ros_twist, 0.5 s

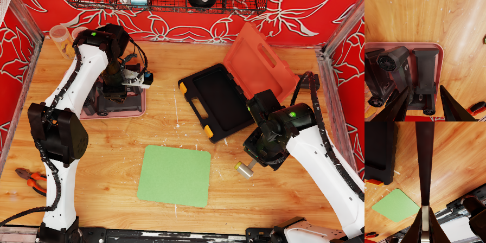R 211 -223 144, 0 0 -100, -68 -74 0, 13. L 442 189 94, 0 -1 -100, -100 -8 0, 59. Camera -2 -4 852, 41 -1 -91, 0 -100 2

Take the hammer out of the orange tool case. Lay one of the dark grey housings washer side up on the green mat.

right_twist: {linear: {x: 0.057, y: -0.005, z: -0.094}, angular: {x: -0.02, y: -0.05, z: -1.15}}
right_gripper: {position: 0.000}
left_twist: {linear: {x: 0.001, y: 0.002, z: -0.001}, angular: {x: 0.00, y: 0.00, z: 0.01}}
left_gripper: {position: 0.060}
